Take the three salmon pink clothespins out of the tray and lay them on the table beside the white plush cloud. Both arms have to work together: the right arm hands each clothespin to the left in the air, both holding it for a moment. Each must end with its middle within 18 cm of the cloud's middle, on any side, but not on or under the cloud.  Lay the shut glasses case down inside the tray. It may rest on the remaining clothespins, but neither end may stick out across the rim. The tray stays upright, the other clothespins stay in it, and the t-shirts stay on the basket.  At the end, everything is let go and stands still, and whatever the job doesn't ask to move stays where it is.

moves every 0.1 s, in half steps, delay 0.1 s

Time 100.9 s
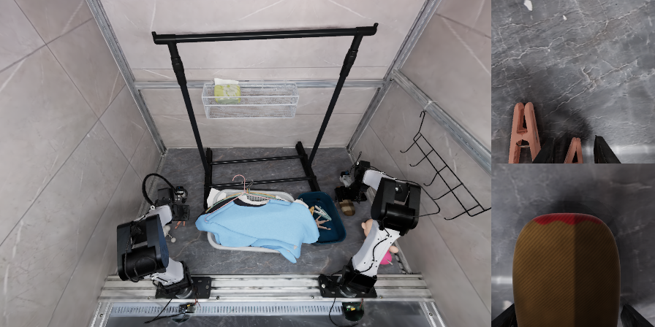C550 R621720374500599513600500503082 L425718357502590544600498499030

R498506500 L493496508
L496496506
L498496504
R500498500500498500460
R500500500500498500460
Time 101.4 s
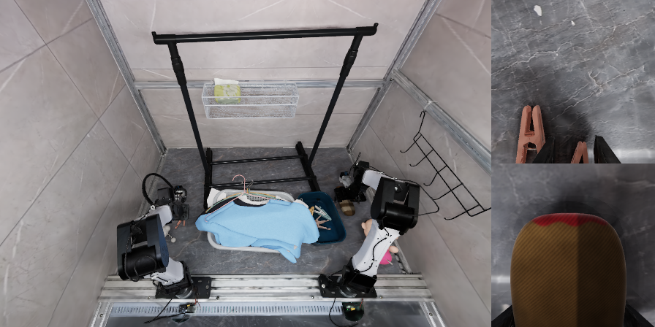C550 R620721374500599513600500504064 L424717357500589545600500501030

R500498500500498500460
R500498500500498500460
R500498500500498500460
L501480492
L501462482
R500476500 L498432472
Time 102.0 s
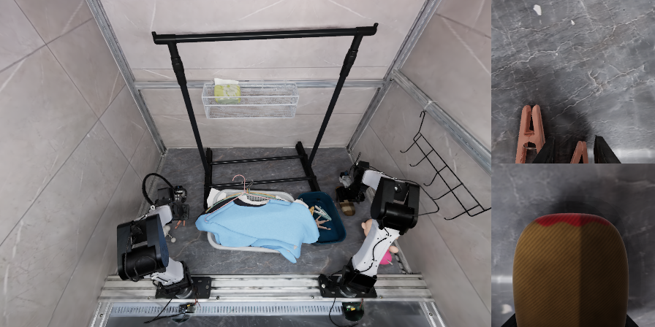C550 R621721374500599513600500504064 L424717357500590544600500501030

R502450500 L497408464
R502412502 L493396463
R504374506 L493398459
R494350502506496498490 L495406458490504495500
R485340491506490498490 L499410456488506495500
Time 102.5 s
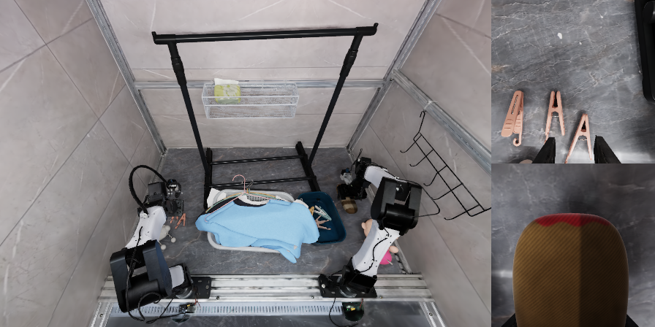C550 R621713375499599510600501504064 L421698354497587549600502503030

R483382481502492498490 L503444460488506495500
R486428479500494500490 L509474467490506495500
R492466479 L512500471490506493500
R495476486 L510504479494504494500
R498476494 L507500487498504496500
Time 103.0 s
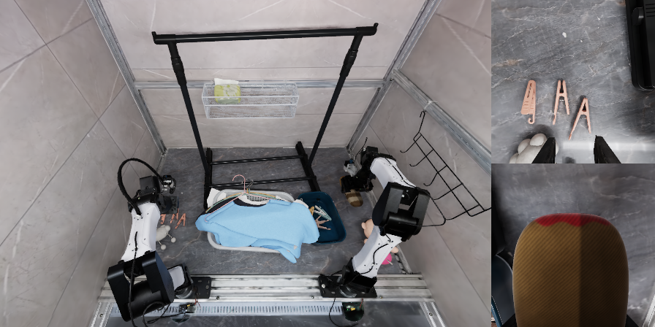C550 R619698374499599511600500508064 L421689350498589545600501502030

R500474498 L505496492
R500476500 L505496492
R502478502 L504496496
R502484504
R502492504
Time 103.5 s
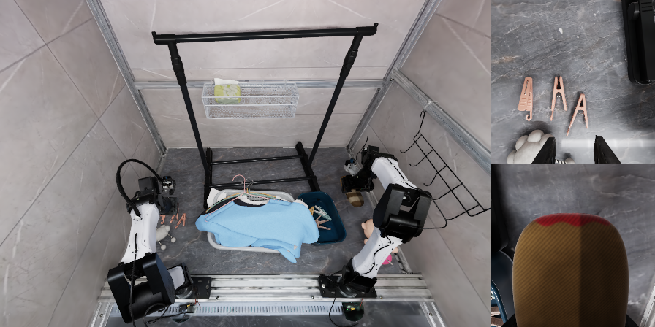C550 R619695373499599512600500508064 L422688349500589545600500500030

R502498504
R502498504
hold
hold
hold
hold
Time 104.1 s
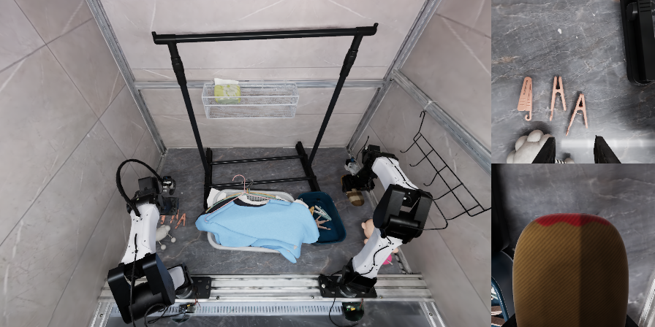C550 R619695374499599513600500508064 L422688349500589545600500500030

hold
R477504484
R456506467
R434508449
R424508442
R426510448
R452512466500506500490
R452516466500508500490
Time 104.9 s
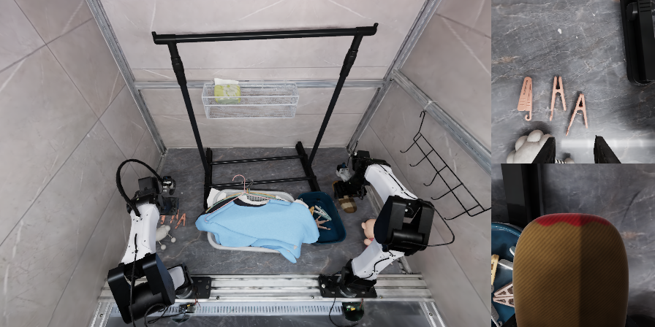C550 R604694363498599512599500512064 L422688349500589545600500500030

R449516462500508500490
R434520447498506500490
R449512460500506500490
R453514462500508500490
R449520460500510500490
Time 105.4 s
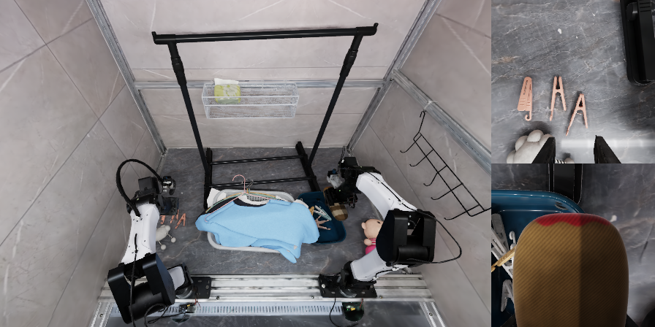C550 R594695356498599513599500512064 L422688349500589545600500500030

R438526449498508500490
R447550456498508500490
R466572471500510500490
R487586487500512498490
R496584500502510498490
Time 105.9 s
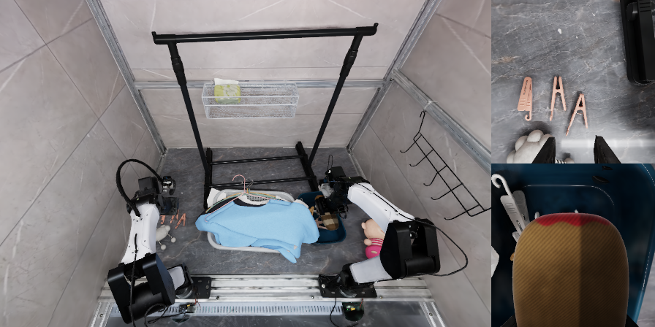C550 R584701348498599511599500512064 L422688349500589545600500500030

R499572510504506498490
R501568512504506498490
R502552506
R502536504
R502524502500504498514
